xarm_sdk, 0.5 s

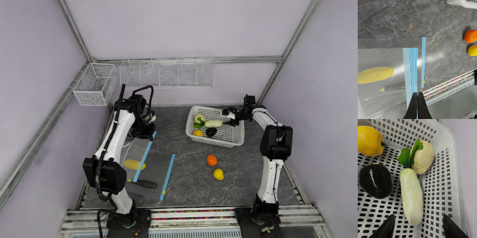R 530 -233 112, 37 65 -66, 91 -12 40, 66. L 303 205 238, 2 -29 -96, -25 -93 27, 3. Camera -116 78 886, 64 -2 -77, -2 -100 0
right.set_servo_cartesian([530.4, -233.0, 112.1, 148.8, -39.5, 103.8])
right.set_gripper_position(584)
left.set_servo_cartesian([303.4, 204.6, 238.4, 164.3, -5.4, -13.8])
left.set_gripper_position(27)

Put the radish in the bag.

right.set_servo_cartesian([546.2, -213.4, 48.5, 147.7, -38.7, 104.6])
right.set_gripper_position(593)
left.set_servo_cartesian([309.4, 225.2, 236.6, 164.3, -5.4, -13.8])
left.set_gripper_position(0)
